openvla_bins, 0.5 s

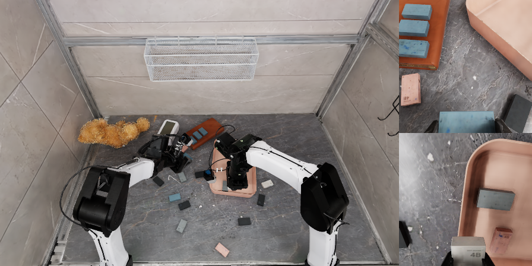R 130 196 876, -2 64 77, 1 -77 64, 23. L -59 105 975, 56 4 83, 68 55 -48, 44. Camera 885, -1 -65 -76

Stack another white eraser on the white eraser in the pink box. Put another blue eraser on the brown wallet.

135 111 145 127 117 112 30 150 93 149 126 121 120 84
